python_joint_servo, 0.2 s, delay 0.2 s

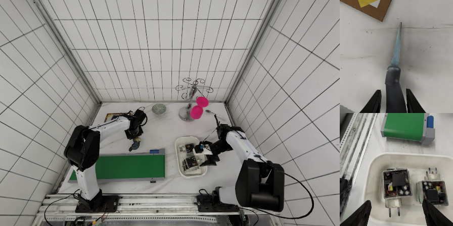R joints -7 84 55 -76 -38 -112, 196 -226 126, -12 64 -76, 98 17 -1, 78. L joints -25 115 82 -50 -17 -53, 380 179 50, 22 21 -95, 48 -88 -8, 33. Camera -54 -65 800, 65 0 -76, 0 -100 0
right.servo_j([-0.129, 1.464, 0.968, -1.329, -0.664, -1.952])
right.gripper.move(0.078)
left.servo_j([-0.442, 2.011, 1.426, -0.879, -0.289, -0.921])
left.gripper.move(0.033)

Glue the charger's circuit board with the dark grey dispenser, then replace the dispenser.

left.servo_j([-0.258, 1.971, 1.579, -0.944, -0.229, -0.730])
left.gripper.move(0.019)
